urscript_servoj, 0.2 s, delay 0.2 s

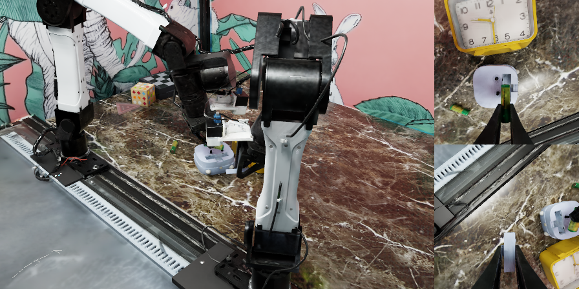R joints 34 84 55 -61 -26 -105, 152 -109 87, -25 35 -90, 67 74 10, 20. L joints -59 95 66 -48 -10 -32, 194 24 84, 26 -11 -96, -46 -89 -2, 13. Camera -406 -567 579, 62 59 -51, 69 -73 0
servoj([0.6016, 1.4601, 0.9546, -1.0674, -0.4478, -1.8387]) # right
rq_move(201) # right
servoj([-1.0235, 1.6527, 1.1474, -0.8321, -0.1798, -0.5561]) # left
rq_move(220) # left

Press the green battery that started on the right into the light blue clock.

rq_move(207) # right
servoj([-1.0146, 1.6718, 1.1323, -0.7893, -0.1748, -0.5468]) # left
rq_move(230) # left
